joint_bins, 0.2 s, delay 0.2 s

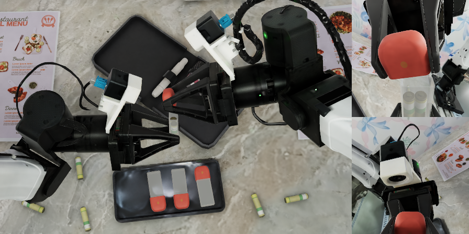R joints 27 89 55 1 -66 9, 270 -4 231, -9 97 -22, 78 -7 -62, 28. L joints -30 99 28 72 60 -25, 235 1 178, 0 -100 1, -90 1 44, 25. Camera 3 -4 850, 36 0 -93, 0 -100 0

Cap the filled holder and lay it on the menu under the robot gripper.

127 127 125 129 127 128 0 128 129 128 133 127 125 0
